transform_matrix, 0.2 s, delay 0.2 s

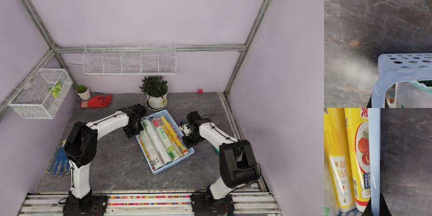R 283 -212 62, 10 18 -98, 44 -89 -12, 5. L 360 100 58, 18 5 -98, 46 -89 4, 3. Camera -114 -61 879, 63 -1 -77, -1 -100 0
right matrix: 0.892 0.441 0.096 0.283 0.421 -0.890 0.179 -0.212 0.164 -0.119 -0.979 0.062; gripper: 0.005
left matrix: 0.871 0.456 0.184 0.360 0.454 -0.889 0.054 0.100 0.188 0.036 -0.981 0.058; gripper: 0.003

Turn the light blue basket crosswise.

right matrix: 0.705 0.703 0.094 0.330 0.682 -0.708 0.184 -0.202 0.196 -0.065 -0.978 0.067; gripper: 0.000
left matrix: 0.672 0.714 0.195 0.303 0.703 -0.698 0.134 0.122 0.232 0.047 -0.972 0.067; gripper: 0.000
